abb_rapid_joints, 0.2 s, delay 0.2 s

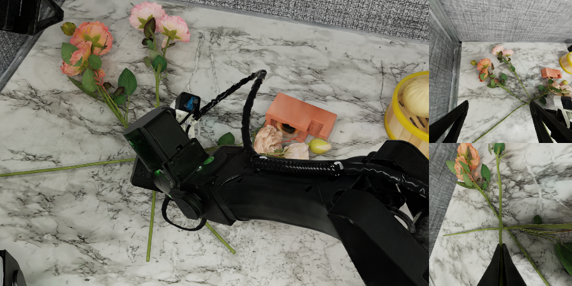R joints 63 129 90 -5 15 53, 292 199 57, 53 50 -69, 23 -87 -45, 3. L joints 27 86 80 -48 30 23, 374 401 256, 68 -22 -70, -16 -98 15, 93. Camera -116 -6 711, 58 15 -80, 26 -97 0
T_ROB_R: MoveAbsJ [63.0,129.1,89.7,-5.4,14.6,52.8], vmax, fine, tool0;
T_ROB_R: g_MoveTo 2.6;
T_ROB_L: MoveAbsJ [26.9,85.7,79.8,-48.1,30.4,22.7], vmax, fine, tool0;
T_ROB_L: g_MoveTo 92.8;

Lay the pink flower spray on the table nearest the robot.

T_ROB_R: MoveAbsJ [62.0,122.0,82.4,0.2,13.1,49.8], vmax, fine, tool0;
T_ROB_R: g_MoveTo 0.0;
